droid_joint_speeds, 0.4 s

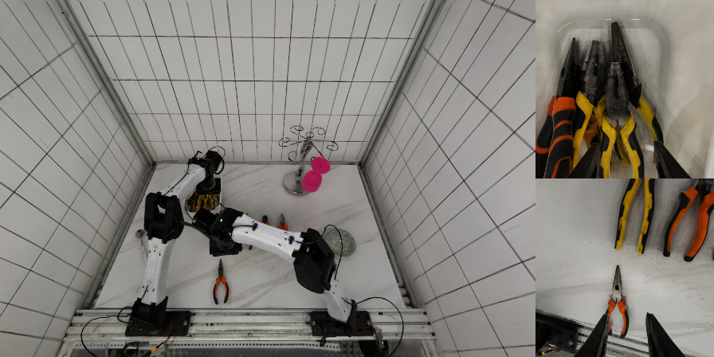R joints 63 119 107 -67 2 55, 206 92 125, 12 16 -98, 16 -98 -14, 35. L joints -15 139 125 -66 -11 -21, 506 208 59, 21 14 -97, 13 -99 -11, 47. Camera -116 -55 899, 65 0 -76, 0 -100 0

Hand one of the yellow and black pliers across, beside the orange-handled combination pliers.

[0.00, 0.00, 0.00, 0.01, 0.00, 0.00, 0.61, 0.00, 0.02, 0.03, -0.03, 0.00, 0.00, 0.49]
